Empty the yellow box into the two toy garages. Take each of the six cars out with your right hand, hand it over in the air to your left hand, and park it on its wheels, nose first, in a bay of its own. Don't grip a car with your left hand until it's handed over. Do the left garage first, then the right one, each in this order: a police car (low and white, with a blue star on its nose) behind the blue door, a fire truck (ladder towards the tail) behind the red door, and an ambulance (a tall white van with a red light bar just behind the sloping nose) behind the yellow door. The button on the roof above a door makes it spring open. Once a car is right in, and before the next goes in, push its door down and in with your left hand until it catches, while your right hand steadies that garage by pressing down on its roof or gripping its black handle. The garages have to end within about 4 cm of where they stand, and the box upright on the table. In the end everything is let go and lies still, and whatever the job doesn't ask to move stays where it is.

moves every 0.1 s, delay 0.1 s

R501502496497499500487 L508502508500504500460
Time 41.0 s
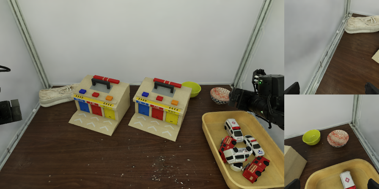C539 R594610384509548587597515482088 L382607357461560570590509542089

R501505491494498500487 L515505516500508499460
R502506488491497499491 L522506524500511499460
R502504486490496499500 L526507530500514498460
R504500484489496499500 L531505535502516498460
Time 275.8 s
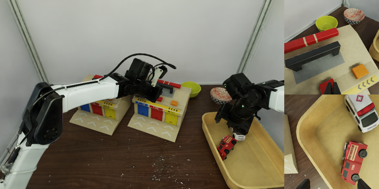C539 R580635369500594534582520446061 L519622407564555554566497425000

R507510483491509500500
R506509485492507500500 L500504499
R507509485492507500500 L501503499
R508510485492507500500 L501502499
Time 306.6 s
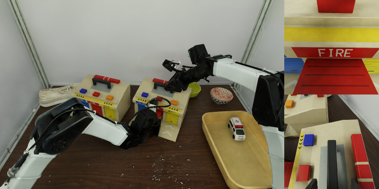C539 R527624420431566530541502591041 L514654398538539584591497459041

R501504500
R501504499
R501503499
R501502499
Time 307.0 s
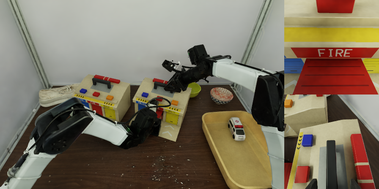C539 R527624420431566530542502591041 L514654398539539584591497459041

R501501498
R501501498
R501501498
R501501499
R501501499
R501501498
R501501498
R500501498
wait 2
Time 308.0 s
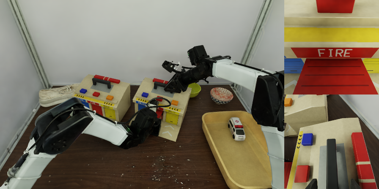C539 R527625420432567530542502591041 L514654398539539584591497459041

hold
R500499499500500500460 L499500500500499500514
R500499500500500500460 L499500500500499500514
R500499500500500500476 L499500500500499500514
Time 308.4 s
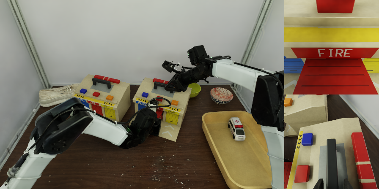C539 R527625420432567530541502591019 L514654398539539584591497459046

R501498500499500500487
R500499500499500500487
R500499500499500500487
hold
L496503492
L493505486
L491507482
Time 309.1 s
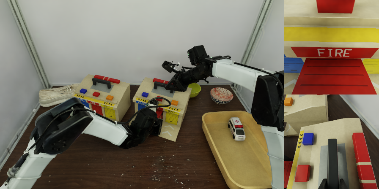C539 R527625419432567529541502591014 L514655398538539584592497460054

L488508481
L493505482502501500500
L498500484503502499500
L501498486504503498500
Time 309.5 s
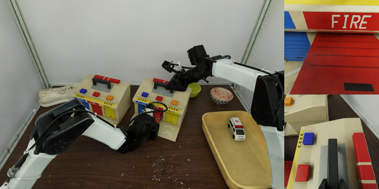C539 R527625420432567529541502591014 L510659395535539585593498462054

L501500487505503499500
L500504486505503500500
L500508485505503501500
L500511486503504503500
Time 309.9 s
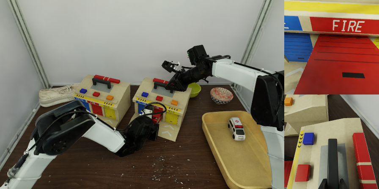C539 R527625420432567529541502591014 L510657395537533587593495463054

L500513487502504504500
L499516488500504505500
L498518487499503506500
L497520487499503507500
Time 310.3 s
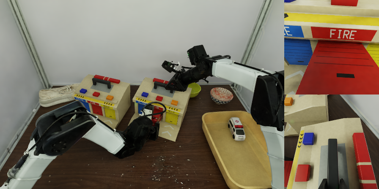C539 R527625420432567529541502591014 L511655395538530588592494462054

L497521487498503507500
L498519488498503506500
L500513492499502504500
L500506497
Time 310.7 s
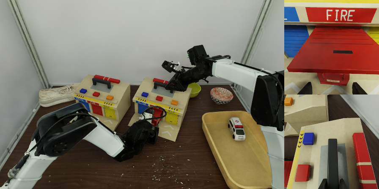C539 R527625420432567529541502591014 L510659392538533587592498461054

hold
hold
hold
hold
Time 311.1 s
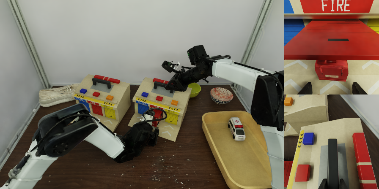C539 R527625420432567529541502591014 L510661391538533586592500460054

R500500499 L500499501500500499460
R500501499 L500499500500500499460
R500502499 L502500503500500499460
R500503499 L503500506500500500485
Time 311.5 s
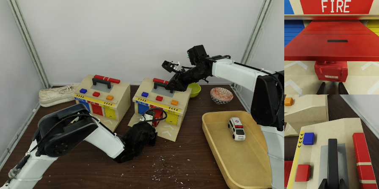C539 R527625420432567529541502591014 L510660391538533586592500460011

R500504499 L505500512500500500494
R500505499 L509499518
R500506500 L512495525
R500507499 L514494528
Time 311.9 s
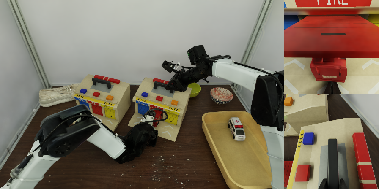C539 R527625420432567529541502591014 L513662393539533586591500459000

R500507499 L509495527
R500507499 L507498523
R500507499 L506500520
R500507499 L507499519
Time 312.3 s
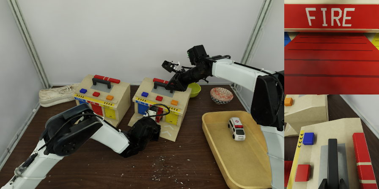C539 R527625420432567529541502591014 L515661398538532587592499460000

R500507499 L506499518
R500507499 L504500517
R500507500 L502500513
R500506500 L501499510
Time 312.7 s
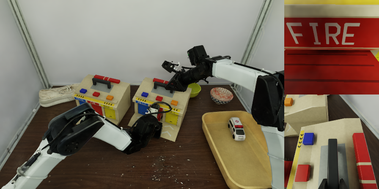C539 R527625419431566530541502591014 L517661402539532587591499460000

R500506500 L494498494
R500506500 L488496480
R500506499 L487497480
R500506499 L484489473
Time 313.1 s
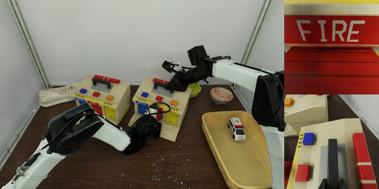C539 R527625419431566530541502591014 L515661400539531587591499460000

R500506500 L488480469499500501500
R500506500 L487474464500500500500
R500506500 L490463464
R500506500 L492452469503498496500
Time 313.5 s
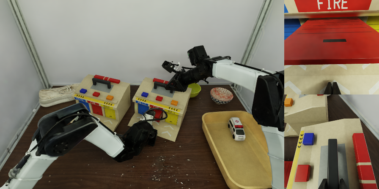C539 R527625419431566530541502591014 L510660388539536585590503457000

R500506500 L493452479504497494500
R500506500 L495448488503496494500
R500506499 L496447495502496496500
R500506499 L495451498501497497500
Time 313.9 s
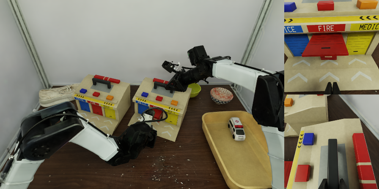C539 R527625419431566530541502591014 L509650383540531586590502457000

R500506499 L498453502500497498500
R500505500 L501457507500498498500
R500505500 L509469521
R500505500 L515475534
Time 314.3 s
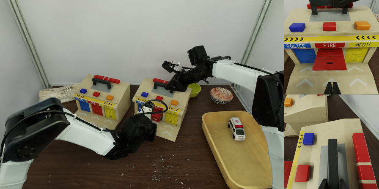C539 R527625419431566530541502591014 L509641383539531586591502458000

R500505499 L516479538500498497500
R500505499 L510506531
R500505499 L503532519498500502500
R500505500 L503541511498501503500
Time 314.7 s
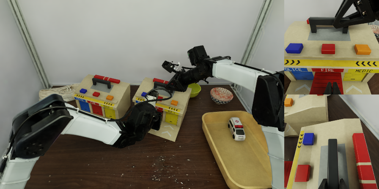C539 R527625419431566530541502591014 L513638392538529588592499460000

R500505500 L505535510
R500505500 L506528513
R500505499 L506524516501500497500
R500505499 L510524525501500497500
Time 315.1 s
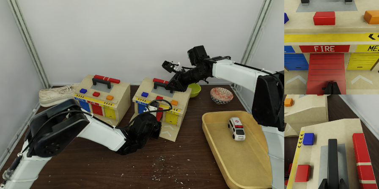C539 R527625419431566530541502591014 L514651392538532586591501459000

R500505499 L514521533502500496500
R500505500 L516517538502500496500
R500505500 L514507533502500496500
R500505500 L511500528502500497500
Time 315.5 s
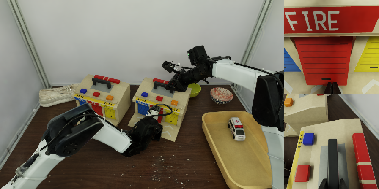C539 R527625420431566530541501591014 L517661399538532587592500460000

R500505499 L506500520
R501505499 L503501516
R501505499 L498502507
R501505499 L496502501
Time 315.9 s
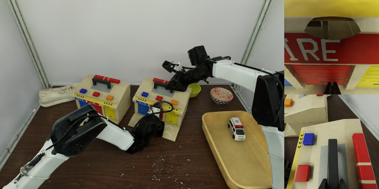C539 R527625420431566530541501591014 L519660403539528588591499460000

R501503499 L493498494
R501501499 L489494487
R501500499 L488488483
L488482484498500502500
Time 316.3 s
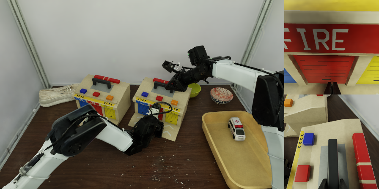C539 R527625420431566530541501591014 L516661401539529587591499460000

R501499499 L493477487
L496473489
R501499499 L498470491
R501498499 L499470493
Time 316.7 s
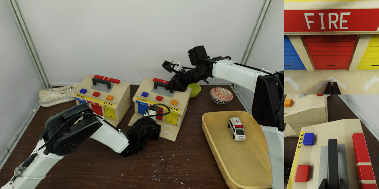C539 R527625420431566530541501591014 L514660398539532586591500459000

R501498499 L499471494
R501498498 L499473495
R501498498 L498474495
R501497498 L498474495
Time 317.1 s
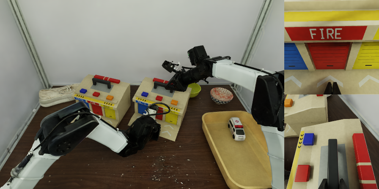C539 R527625420431566530541501591014 L514657396539531586591501458000

R501497499 L498475496
R501497498 L499477497
R502497498 L500480499
R502497498 L500481499
